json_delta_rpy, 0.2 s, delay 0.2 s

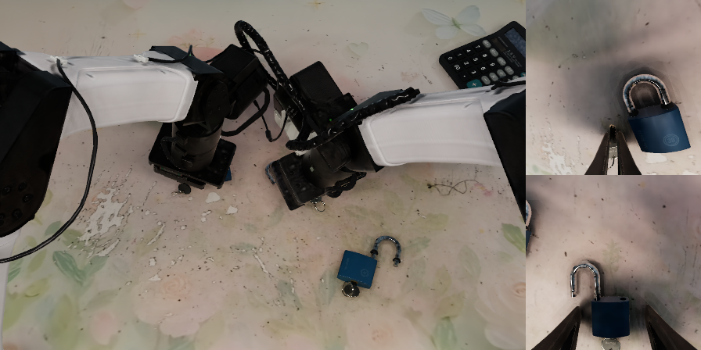R 343 -58 15, 36 19 -91, 48 -88 0, 68. L 347 112 15, 19 20 -96, -24 -94 -24, 9. Camera -117 -12 716, 56 2 -83, 2 -100 -1

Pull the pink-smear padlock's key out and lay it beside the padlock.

{"right": {"grip": 0.74}, "left": {"position": {"x": 0.7, "y": -0.6, "z": 0.2}, "grip": 0.03}}
